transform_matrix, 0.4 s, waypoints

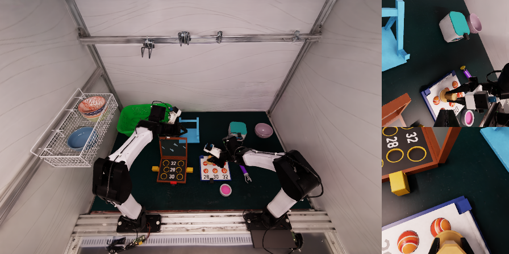R 310 -55 70, 28 66 -70, 93 -37 2, 21. L 380 86 242, 32 -75 -57, -43 -66 62, 0. Camera -129 57 874, 65 0 -76, -1 -100 -1
right matrix: 0.251 0.928 0.276 0.310 0.654 -0.372 0.658 -0.055 0.714 0.016 -0.700 0.070; gripper: 0.021
left matrix: 0.845 -0.426 0.323 0.380 -0.042 -0.655 -0.754 0.086 0.533 0.624 -0.572 0.242; gripper: 0.000

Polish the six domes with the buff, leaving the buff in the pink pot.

right matrix: 0.293 0.914 0.280 0.303 0.689 -0.405 0.601 -0.106 0.662 0.017 -0.749 0.058; gripper: 0.000
left matrix: 0.844 -0.429 0.321 0.380 -0.046 -0.655 -0.754 0.086 0.534 0.622 -0.573 0.242
